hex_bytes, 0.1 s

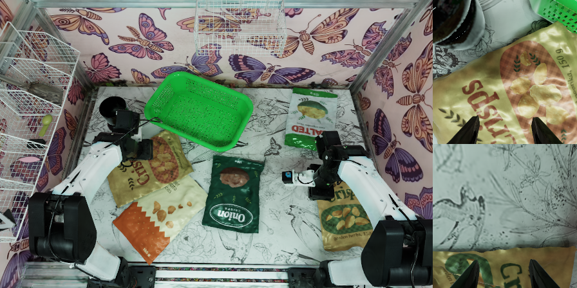R 309 814 242, -1 100 -5, 13 5 99, 54. L -267 810 378, -3 94 34, 100 2 6, 54. Camera 897, 0 89 45, 100 0 0

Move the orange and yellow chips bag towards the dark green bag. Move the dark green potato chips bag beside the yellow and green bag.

95782B80680E80873F6C87F78198327F87688146E4
